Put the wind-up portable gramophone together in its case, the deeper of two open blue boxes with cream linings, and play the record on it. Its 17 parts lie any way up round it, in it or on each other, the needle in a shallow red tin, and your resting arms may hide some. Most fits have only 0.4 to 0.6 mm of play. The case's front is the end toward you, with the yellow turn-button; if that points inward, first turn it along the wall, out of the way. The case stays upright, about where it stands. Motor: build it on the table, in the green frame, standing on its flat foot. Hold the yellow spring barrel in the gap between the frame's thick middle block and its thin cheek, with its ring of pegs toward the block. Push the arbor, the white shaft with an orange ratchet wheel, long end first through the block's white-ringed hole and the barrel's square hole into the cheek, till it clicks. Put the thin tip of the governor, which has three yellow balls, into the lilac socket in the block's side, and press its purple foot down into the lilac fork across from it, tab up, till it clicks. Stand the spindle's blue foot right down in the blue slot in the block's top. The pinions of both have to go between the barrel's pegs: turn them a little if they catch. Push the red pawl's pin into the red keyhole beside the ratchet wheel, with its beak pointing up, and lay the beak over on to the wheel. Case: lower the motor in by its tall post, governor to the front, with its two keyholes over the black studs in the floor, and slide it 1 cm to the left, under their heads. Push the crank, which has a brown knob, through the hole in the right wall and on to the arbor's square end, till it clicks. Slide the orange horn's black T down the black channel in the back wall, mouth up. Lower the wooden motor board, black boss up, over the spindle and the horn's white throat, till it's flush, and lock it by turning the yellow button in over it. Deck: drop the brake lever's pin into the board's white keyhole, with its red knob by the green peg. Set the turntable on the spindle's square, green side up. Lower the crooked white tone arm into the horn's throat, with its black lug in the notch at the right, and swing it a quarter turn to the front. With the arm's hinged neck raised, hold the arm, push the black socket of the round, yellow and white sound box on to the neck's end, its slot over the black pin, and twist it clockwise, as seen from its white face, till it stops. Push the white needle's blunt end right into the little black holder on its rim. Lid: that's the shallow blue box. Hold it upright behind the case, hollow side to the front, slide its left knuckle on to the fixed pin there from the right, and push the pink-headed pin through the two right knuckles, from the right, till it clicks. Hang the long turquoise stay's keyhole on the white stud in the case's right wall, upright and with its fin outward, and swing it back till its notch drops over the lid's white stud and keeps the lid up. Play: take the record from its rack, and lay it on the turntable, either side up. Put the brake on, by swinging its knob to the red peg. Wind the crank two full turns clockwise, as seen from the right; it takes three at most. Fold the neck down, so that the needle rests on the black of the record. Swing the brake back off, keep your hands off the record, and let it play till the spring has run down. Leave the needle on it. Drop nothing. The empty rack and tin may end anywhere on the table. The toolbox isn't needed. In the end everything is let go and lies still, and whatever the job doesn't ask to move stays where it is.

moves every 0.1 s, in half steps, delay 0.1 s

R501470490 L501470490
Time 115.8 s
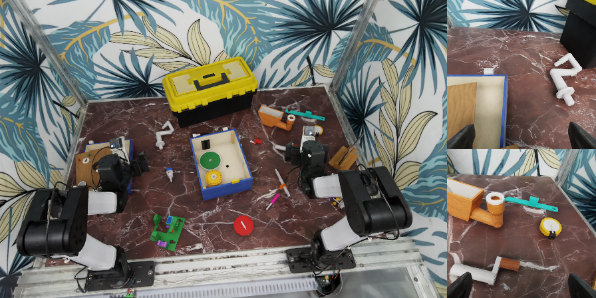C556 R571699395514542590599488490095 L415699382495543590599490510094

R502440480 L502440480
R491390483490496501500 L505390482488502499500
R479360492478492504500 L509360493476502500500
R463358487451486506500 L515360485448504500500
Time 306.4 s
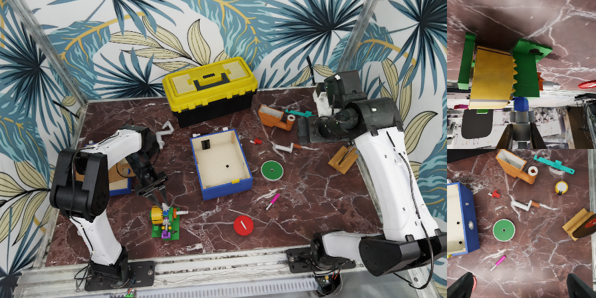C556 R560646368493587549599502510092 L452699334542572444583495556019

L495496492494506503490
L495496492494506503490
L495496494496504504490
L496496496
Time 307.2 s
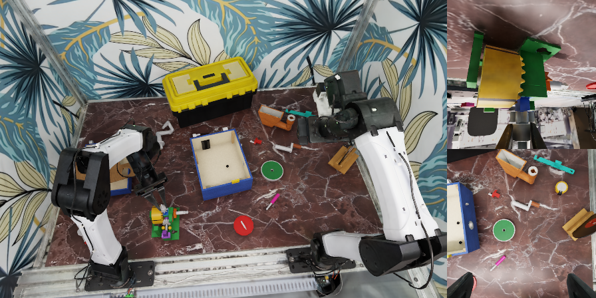C556 R560646368493587549599502510092 L450699333538572442585498553019

L502496500
L502496500
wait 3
L502498498498510498490
L502498496498520498490
L502502496498520498490
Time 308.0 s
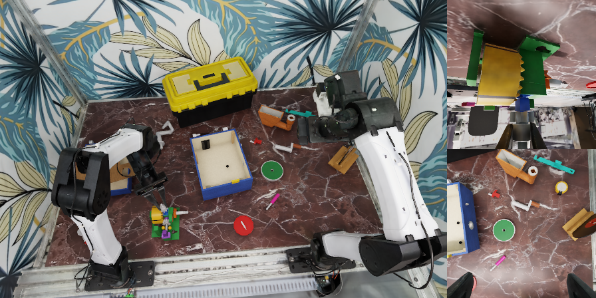C556 R560646368493587549599502510092 L451698333537572441586498552019

L499506494498516500490
L495510494498510502490
L494512498500506502490
L494516498
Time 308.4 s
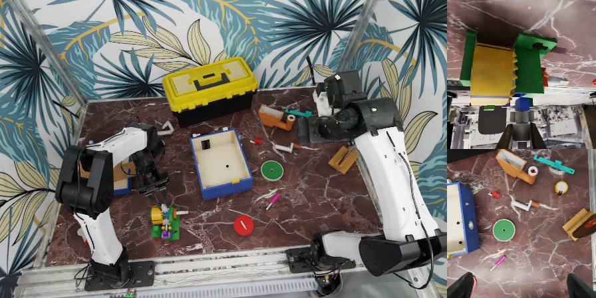C556 R560646368493587549599502510092 L452699332534571438589497546019

L496520498
L496522498
L496526500
L496528498
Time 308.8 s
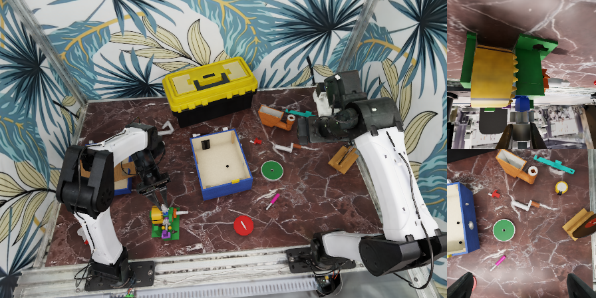C556 R560646368493587549599502510092 L452699332534571438589497545019

L496530498
L496530498
L500500500500500500490
hold
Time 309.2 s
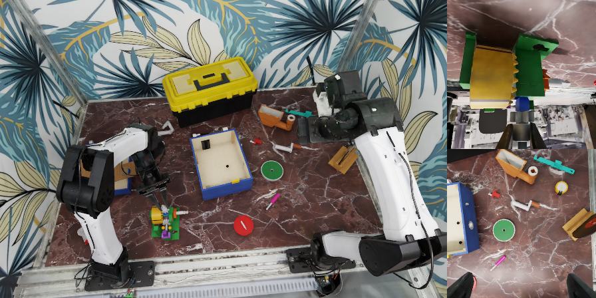C556 R560646368493587549599502510092 L452699332534571438589497546019

hold
hold
L498500500
L496500498
L494500498
L492498497
L492498497
L494498498
L494498496
L496498496
L496498496
L496498496
L496498496
L498498498
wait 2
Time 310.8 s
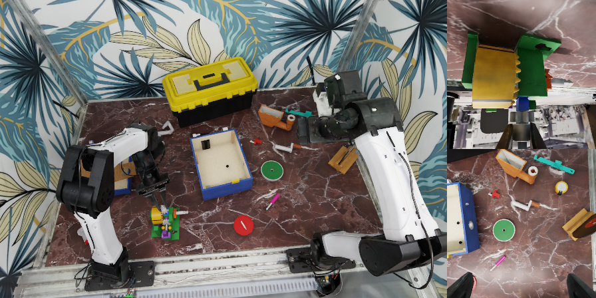C556 R560646368493587549599502510092 L451699332533571437589497545019

hold
hold
hold
hold
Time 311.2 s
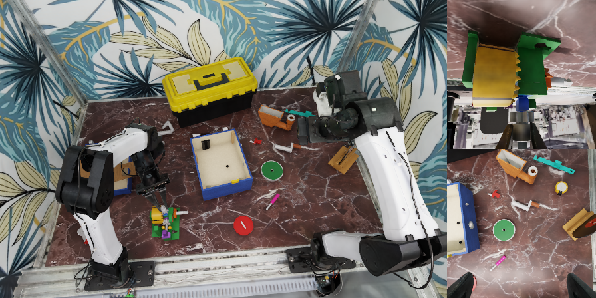C556 R560646368493587549599502510092 L451699332533571438589497545019

hold
L498498500
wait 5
L500502500
L500504502
L500506502
L500508502
L500512502
L500516502
L500520504
L501524506
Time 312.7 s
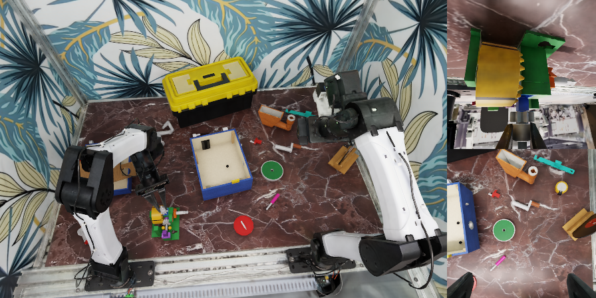C556 R560646368493587549599502510092 L451699331533570437589498545019

L501526508
L501530510
L503530510
L500500500500500500490
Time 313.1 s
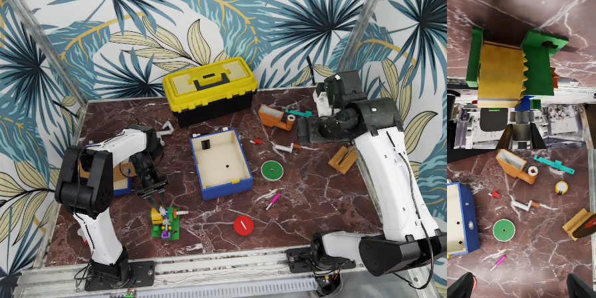C556 R560646368493587549599502510092 L450699331534570437589498545019

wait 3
L502502502500496500490
L502502504500490498490
L503502506500488498490
L505502510500488498490
L507504513500490498490
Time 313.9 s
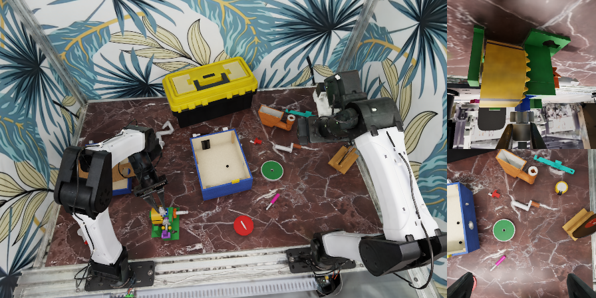C556 R560646368493587549599502510092 L450699330535569437588498547019

L507504513500492498490
L507506513502494498490
L509506513502494500490
L509508513502494500490
L509508515
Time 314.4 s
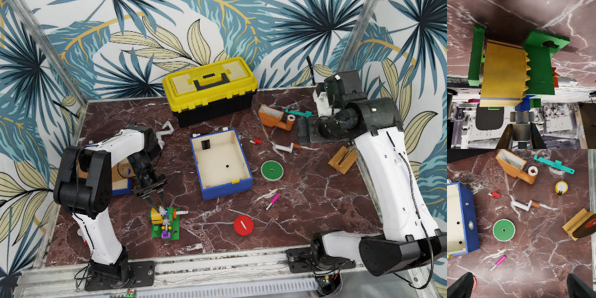C556 R560646368493587549599502510092 L450699331536569437587499549019

L509508515
L509508513
L509508513
L509508513
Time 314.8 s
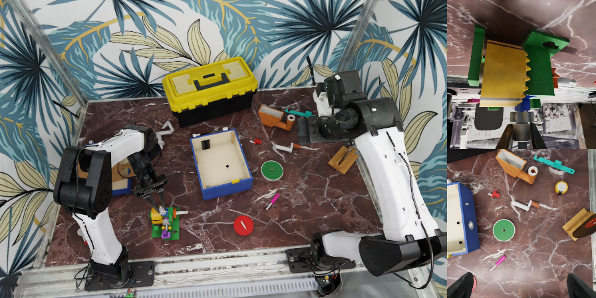C556 R560646368493587549599502510092 L450699331536569437587499549019

L507508513
L507508511
L503508508
L502508504
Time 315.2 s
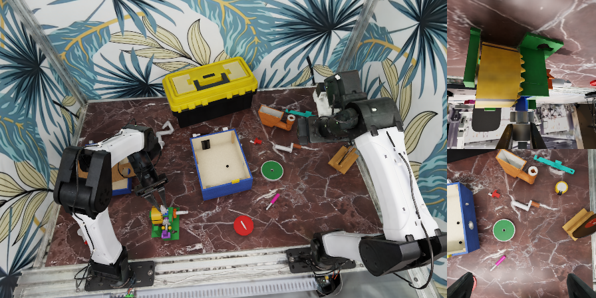C556 R560646368493587549599502510092 L451699332538569439586498551019

L500506502
L500506502
L500506502
L500506502
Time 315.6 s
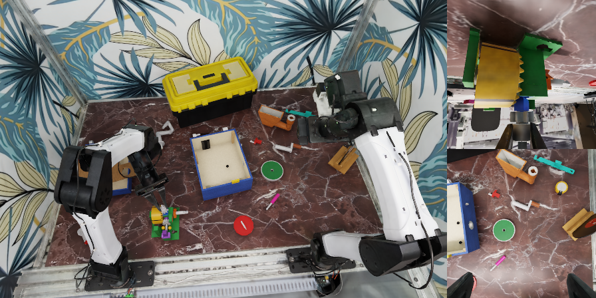C556 R560646368493587549599502510092 L451699332538569439586498551019

L500506502
L500506502
L500506502
L500504502
L500500502
L500500500
L498498498
L498498496
L497498494
L497498492
L495500490
L495500490
L495498490
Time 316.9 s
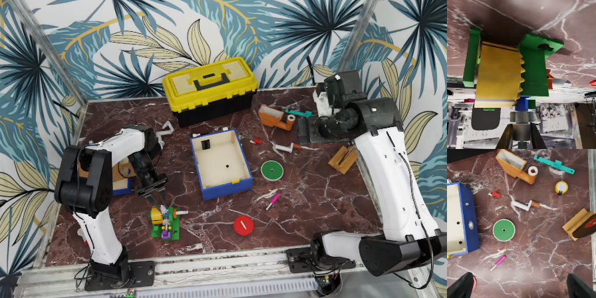C556 R560646368493587549599502510092 L451699332538569438586499551019

L497498494
L497498494
L499500494
L500500494
L502498496
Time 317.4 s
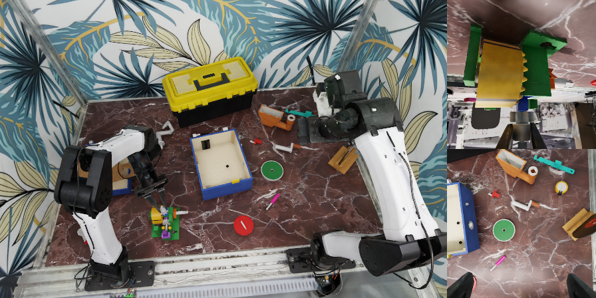C556 R560646368493587549599502510092 L451699331538568438586499552019

L502498500
hold
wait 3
L500496500506502500490
L502494500508502501490
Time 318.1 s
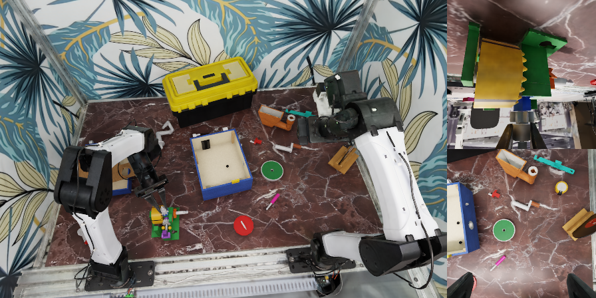C556 R560646368493587549599502510092 L451699331539568438585499552019

L500492502506498500490
L500492502504496500490
L496492500500490500490
L496492498496484502490
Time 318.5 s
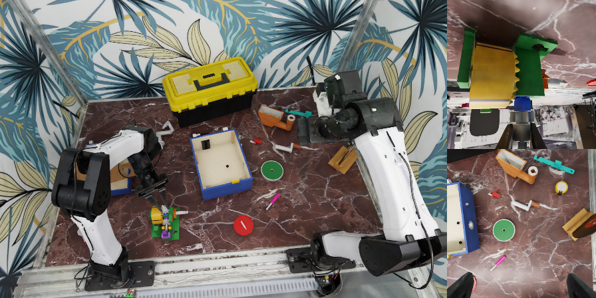C556 R560646368493587549599502510092 L452699332539571442585496552019

L496494500496480500490
L496494502494474500490
L496494502494480500490
L496494500496486500490
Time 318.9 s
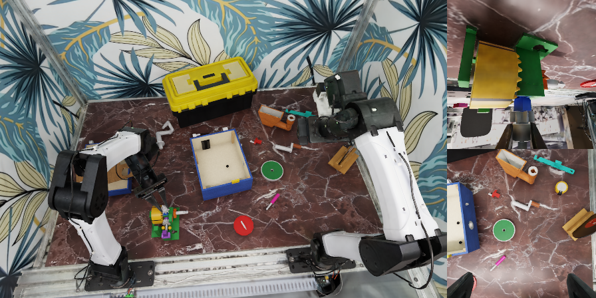C556 R560646368493587549599502510092 L451699332543571445581496558019

L498494500498492500490
L496494498498494500490
L496494498
L494494498
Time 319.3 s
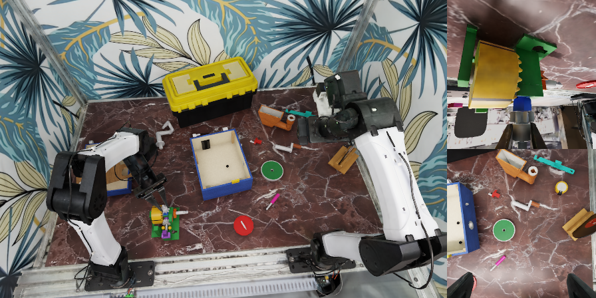C556 R560646368493587549599502510092 L452699332545571446579496561019

L496494498
L496494496
L499494494
L500494494
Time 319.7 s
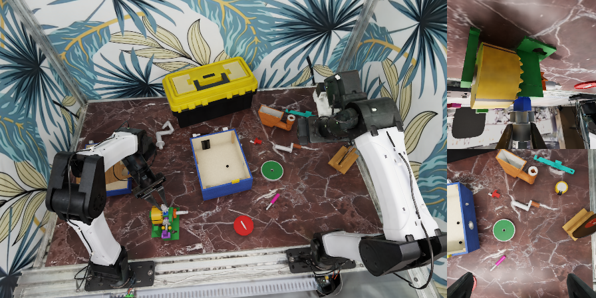C556 R560646368493587549599502510092 L451699333546571447578496562019

L500494494
L500494494
L500494494
L500494494
L500496496
L500496496
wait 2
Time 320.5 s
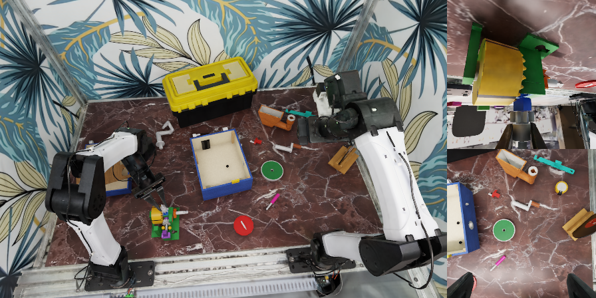C556 R560646368493587549599502510092 L451699332546571446578497562019

hold
hold
hold
L500502502
hold
hold
L500504502
L500504502
L500504502
L500504502
L500504502
L500504502
L500504502
L500504502
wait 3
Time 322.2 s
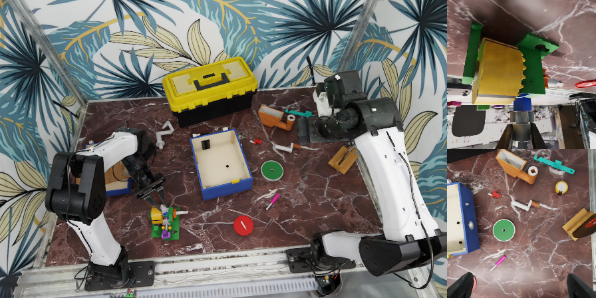C556 R560646368493587549599502510092 L451699332546571446578496562019

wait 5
L498504498
L498504498
L498504498
hold
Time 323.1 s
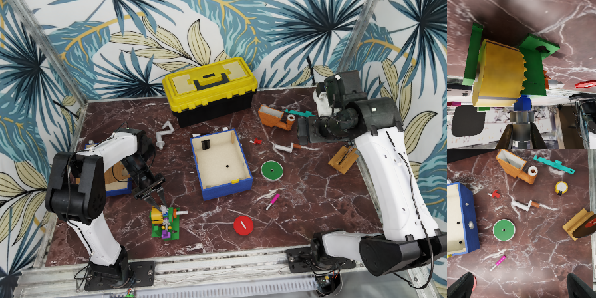C556 R560646368493587549599502510092 L451699332546570446578496562019

hold
hold
hold
hold
L500502500
hold
L500504500
hold
hold
L500502500
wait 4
L500506500
L500510500
L500512500
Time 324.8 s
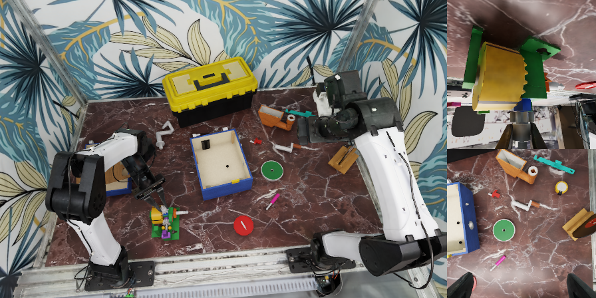C556 R560646368493587549599502510092 L451700332546570446578496562019

L500514500
L500512502
L500516502
L500516502
L500516502
L500500500500500500490
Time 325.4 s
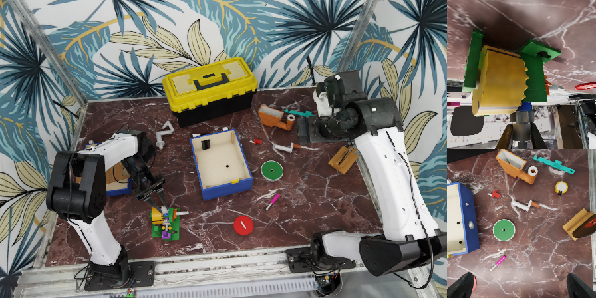C556 R560646368493587549599502510092 L451701332547570446578496563019

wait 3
L500498500500494500490
L500496500500488500490
L500496500500474500490
L500496500502462500490
L500498502504454502490
L501498506504450504490
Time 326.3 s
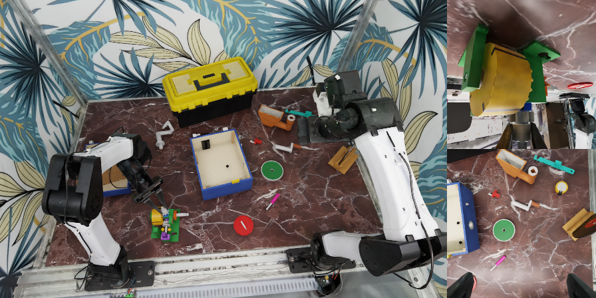C556 R560646368493587549599502510092 L451701331555568451569497573019

L501500510504458504490
L501504512504466504490
L501506512504478502490
L503506512504486502490
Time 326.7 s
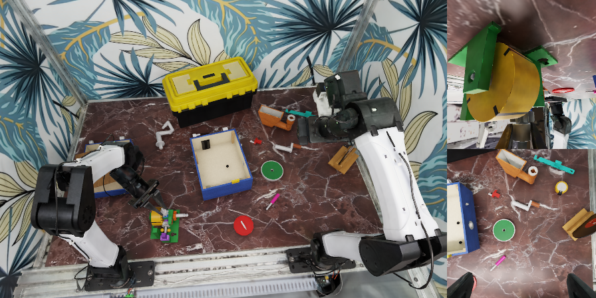C556 R560646368493587549599502510092 L450702330562568462554498584019

L503504510506492500490
L501510510506496500490
L501508510508496501490
L499508512508498503490
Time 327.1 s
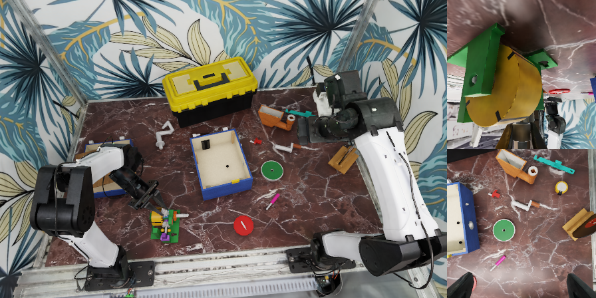C556 R560646368493587549599502510092 L450702330564568463551499586019

L499508512508498503490
L499508512508500503490
L499508512508500503490
L499508512508500503490
L499508512508498503490
L499508510508500503490
R490516523498488498500 L499506508506500502490
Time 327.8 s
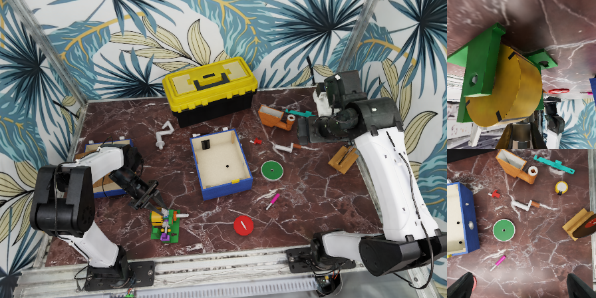C556 R560646368493587549599502510092 L450702330564567464550499587019

R478534546496476496500 L500504504504500502490
R461564581497456494500 L500502504502500500490
R449588606497440492500 L498502502500502500490
R442604616501430492460 L500502502500502500516
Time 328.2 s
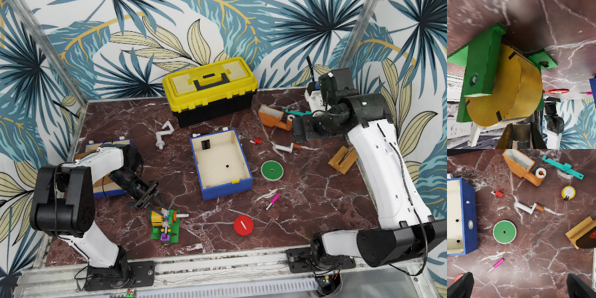C556 R557652374489589545598500522092 L450702330564567464550499587019

R440604615506424495460 L500502502500502500516
R443606608510422497461 L500502500500502500514
R443610604514420499481 L500496496
R446618594518418501491 L490484501
